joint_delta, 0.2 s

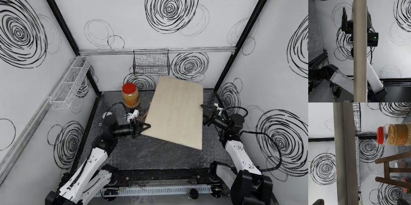R joints -16 55 28 34 -63 98, 293 -228 289, 67 74 3, -2 6 -100, 71. L joints -24 47 37 8 63 -83, 180 78 315, 15 -99 -5, -4 -6 100, 8. Camera -139 53 895, 64 -1 -77, -3 -100 -1

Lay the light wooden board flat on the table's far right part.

R564533528527521489487 L500500500500501500492
